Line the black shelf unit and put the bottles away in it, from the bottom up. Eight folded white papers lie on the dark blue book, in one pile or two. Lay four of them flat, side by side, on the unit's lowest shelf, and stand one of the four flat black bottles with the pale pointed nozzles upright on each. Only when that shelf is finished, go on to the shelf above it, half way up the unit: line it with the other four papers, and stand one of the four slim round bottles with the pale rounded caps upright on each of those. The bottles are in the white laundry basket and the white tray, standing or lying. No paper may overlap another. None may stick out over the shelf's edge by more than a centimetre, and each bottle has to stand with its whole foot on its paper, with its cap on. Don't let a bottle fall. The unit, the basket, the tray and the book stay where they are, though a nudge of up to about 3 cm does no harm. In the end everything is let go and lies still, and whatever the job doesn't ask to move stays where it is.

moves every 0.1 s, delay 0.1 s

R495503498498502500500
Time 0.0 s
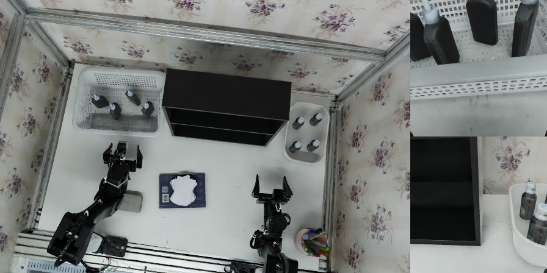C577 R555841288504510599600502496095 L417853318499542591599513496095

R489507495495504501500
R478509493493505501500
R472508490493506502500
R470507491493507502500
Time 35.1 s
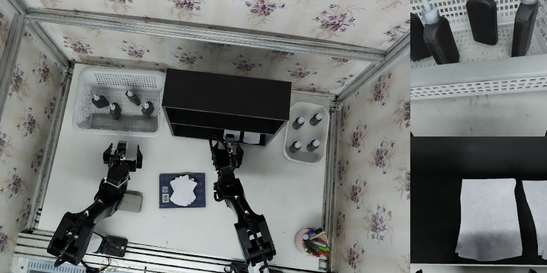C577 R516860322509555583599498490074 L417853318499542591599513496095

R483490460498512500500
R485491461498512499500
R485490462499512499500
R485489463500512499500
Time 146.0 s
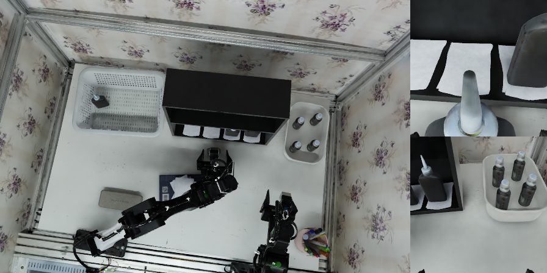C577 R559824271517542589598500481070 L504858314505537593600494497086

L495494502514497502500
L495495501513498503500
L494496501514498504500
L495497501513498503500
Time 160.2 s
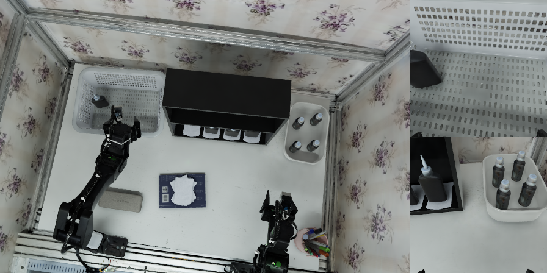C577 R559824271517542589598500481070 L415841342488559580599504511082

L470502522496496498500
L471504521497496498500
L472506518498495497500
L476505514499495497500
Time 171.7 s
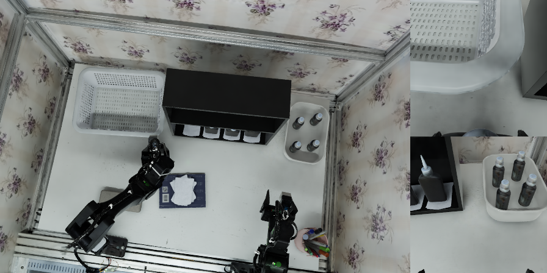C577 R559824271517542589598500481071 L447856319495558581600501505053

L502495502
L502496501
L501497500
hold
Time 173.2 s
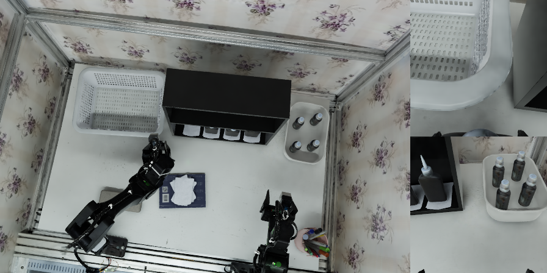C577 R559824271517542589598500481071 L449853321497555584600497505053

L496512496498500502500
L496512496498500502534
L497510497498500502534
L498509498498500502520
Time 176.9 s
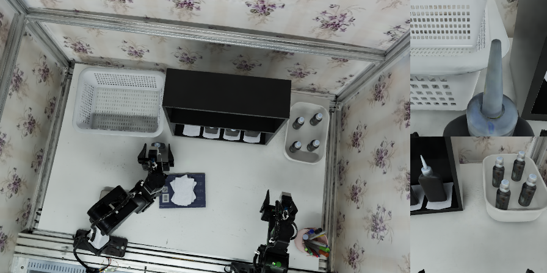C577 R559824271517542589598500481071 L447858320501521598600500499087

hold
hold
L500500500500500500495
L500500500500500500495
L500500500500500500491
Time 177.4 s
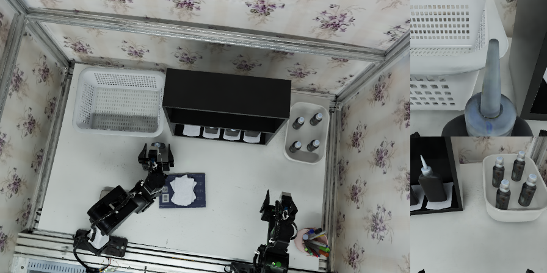C577 R559824271517542589598500481071 L448858320501521598600499499084

L500500500500500500491
L500500500500500500491
L500500500500500500491
L500500500500500500491
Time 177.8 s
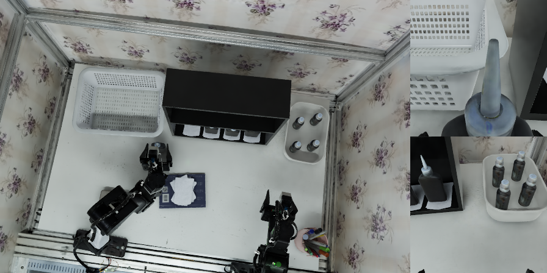C577 R559824271517542589598500481071 L448858320501521598600499499071

L500500500500500500491
L500500500500500500491
L500500500500500500491
L500500500500499500491
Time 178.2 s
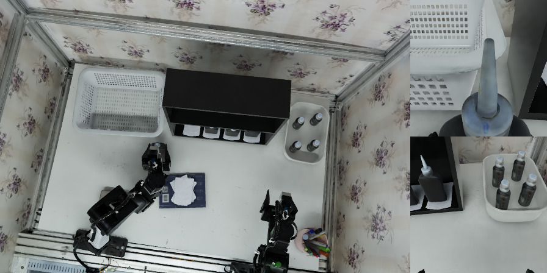C577 R559824271517542589598500481071 L448858320502521598600499498057

L499500500500499500491
L499500500500499500491
L498500500500499500495
L498500500500499500495
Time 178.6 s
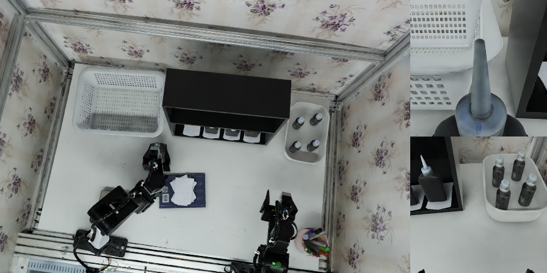C577 R559824271517542589598500481071 L448858320503521598600499497053

L497491500500499501495
L497483500499498502506
L505476493500498501500
L514469488
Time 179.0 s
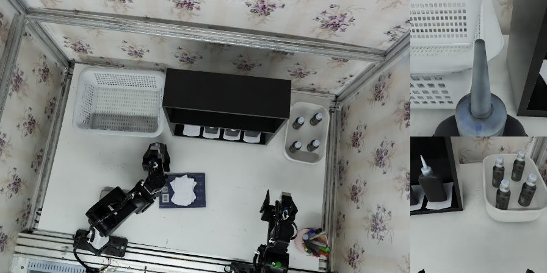C577 R559824271517542589598500481071 L448857319502523597600502498053

L528469489503500497500
L538471492504501495500
L541477498503501496500
L540484500502501497500
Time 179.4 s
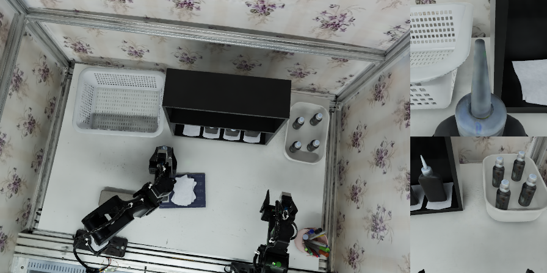C577 R559824271517542589598500481071 L457852315504524597600503495053

L539489501502501497500
L535495501501501498500
L525496500
L521494503501500497500
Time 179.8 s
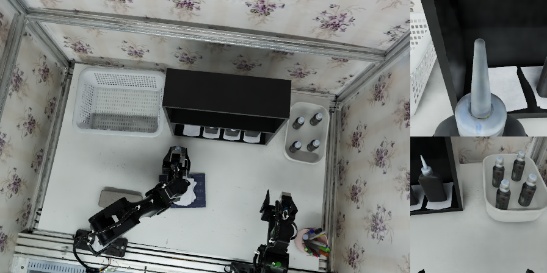C577 R559824271517542589598500481071 L470850314508523597600503491053

L519492506502500496500
L520492507502500496500
L516492507502500496500
L511492508502500496500
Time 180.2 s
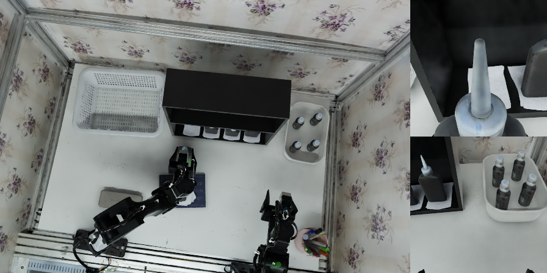C577 R559824271517542589598500481071 L475851315510524597599503489053

L507493510502499496500
L506493512502499496500
L506493512502500496500
L504493514502499496500
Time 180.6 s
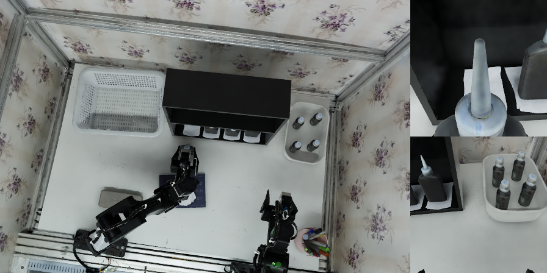C577 R559824271517542589598500481071 L477851316510524597599503489053

L503492514502499496500
L504492512503500496500
L505491509503500496500
L505491507503501496500
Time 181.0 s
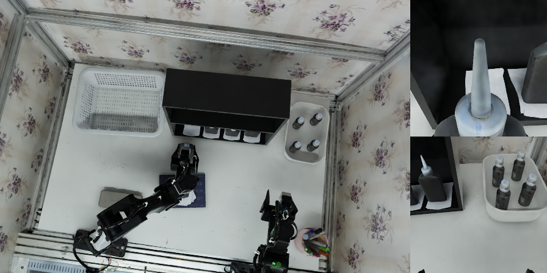C577 R559824271517542589598500481071 L476852318508524597599503490053

L506489507503501495500
L505488507503501495500
L505487507503500495500
L504489506503500495500
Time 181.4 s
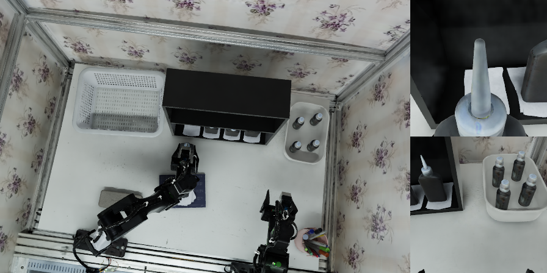C577 R559824271517542589598500481071 L477852319509524597599503490053

L504491504502500496500
L502496502
hold
hold
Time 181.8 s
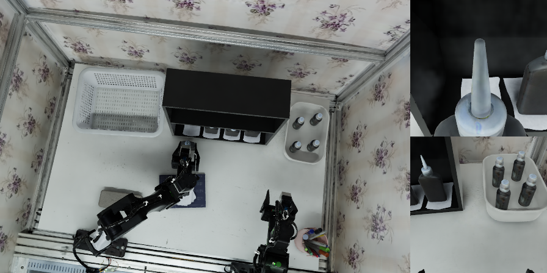C577 R559824271517542589598500481071 L478849320510521597599500490053

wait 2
L501501505
L503501511500501500500
L503503520499501501500
L503505525
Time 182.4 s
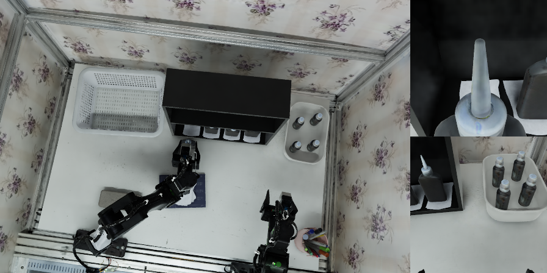C577 R559824271517542589598500481071 L478849322510521597599499490053

L503505527
L504505525499501503500
L503505517498502503500
L504505513498502503500
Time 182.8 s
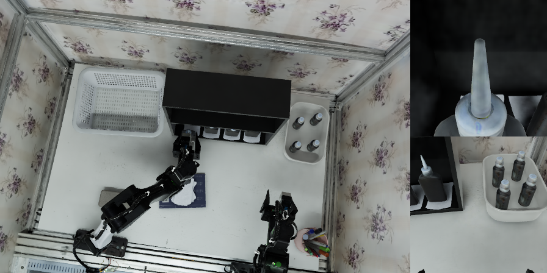C577 R559824271517542589598500481071 L479850332509520597600498491053

L503505511498502503500
L503505511499501503500
L502505510499501503500
L501505507499501503500
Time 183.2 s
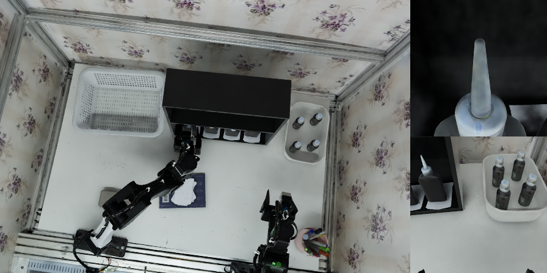C577 R559824271517542589598500481071 L479850336510520597600498490053

L502505507498501503500
L502505507
L502505507
L501506505
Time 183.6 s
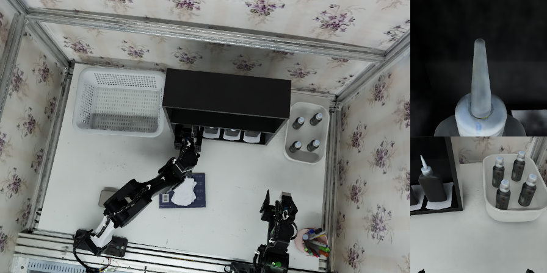C577 R559824271517542589598500481071 L480850339510520597600498490053

L500506502
L501505500
L501504500
L501503500
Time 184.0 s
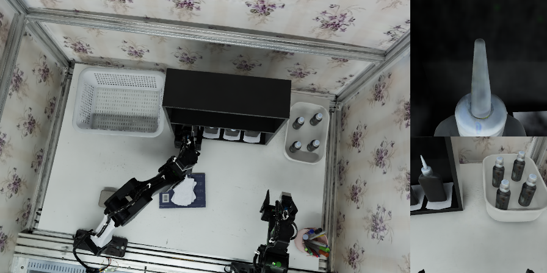C577 R559824271517542589598500481071 L480851340510521597600499490053

L500503499
L500503499
L500502499
hold
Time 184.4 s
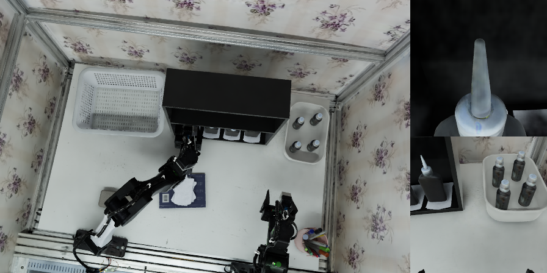C577 R559824271517542589598500481071 L480851340510522597599500490053

hold
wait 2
L500501500501500499500
L500503500502500498500
L500504500
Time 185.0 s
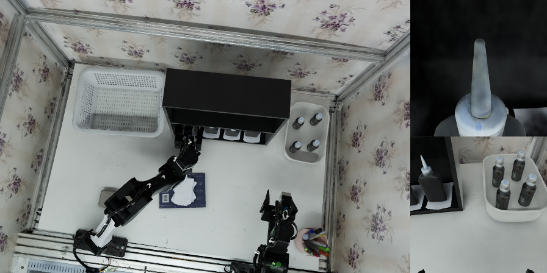C577 R559824271517542589598500481071 L480852340510522597599500490053

L500504500501500499500
hold
hold
L500499499501500499525
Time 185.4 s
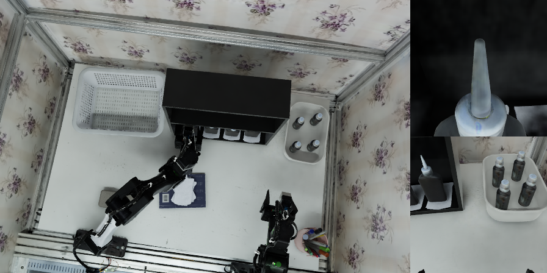C577 R559824271517542589598500481071 L480853340510522597599501490053

L500499500501500499525
L499501499500500500514
L499504499
L498505499
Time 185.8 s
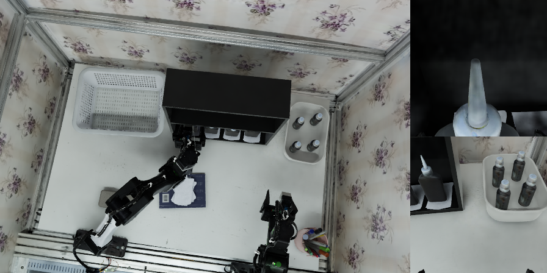C577 R559824271517542589598500481071 L480852340511520597599498490077

L498505499
L499505499
L499505499
L499502491
L500498483
L499492476500500500500
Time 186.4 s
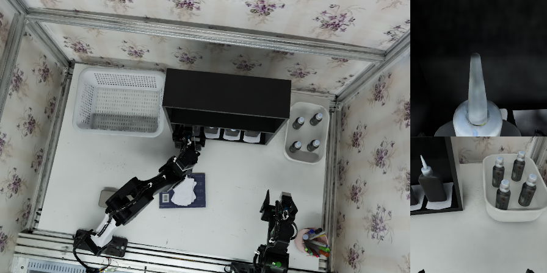C577 R559824271517542589598500481071 L480853340510521597599500490077

L498482474502499497500
L499472471504499495500
L497470470505498493500
L493477465502497495500
